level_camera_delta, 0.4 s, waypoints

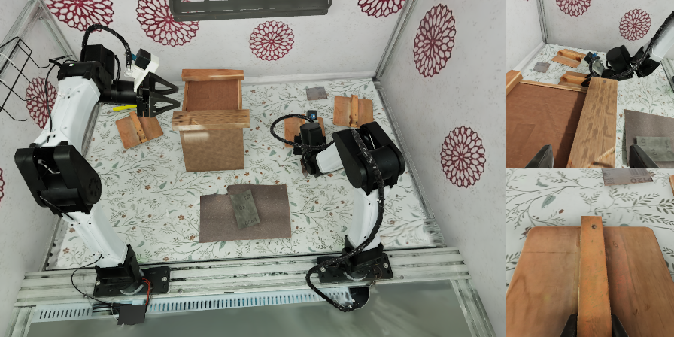R 173 834 648, 2 54 84, 100 2 -3, 19. L -215 549 564, 94 30 18, 21 -7 -98, 55. Camera 861, -2 85 53, 100 2 0

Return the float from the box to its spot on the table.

R507503501504505498481 L500500500500500500501
